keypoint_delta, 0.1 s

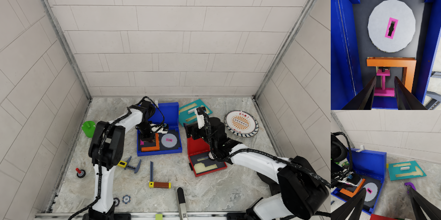R 141 697 517, -38 39 84, 92 6 39, 88. L -74 844 519, 23 97 5, 9 3 -100, 39. Camera 886, 1 76 65, 100 -1 0

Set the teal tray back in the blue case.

R507506541499520483486516490 L496467499503500514503497505
